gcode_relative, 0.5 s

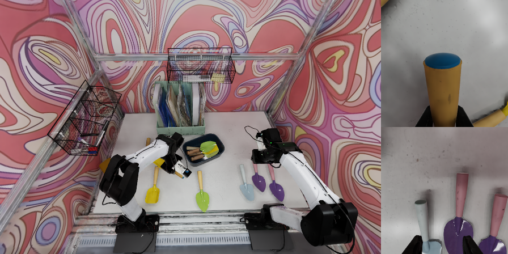R 261 -295 151, 35 -1 -93, 0 -100 1, 40. L 235 138 78, -9 -10 -99, -80 60 1, 22. Camera -127 55 880, 64 -1 -77, -2 -100 0

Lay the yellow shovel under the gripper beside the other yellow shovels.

T1 G91 G1 X0.0 Y0.0 Z0.0 A0.0 B0.0 C0.0 S39.8
T2 G91 G1 X18.3 Y99.5 Z-1.5 A0.6 B-1.2 C48.8 S0.0
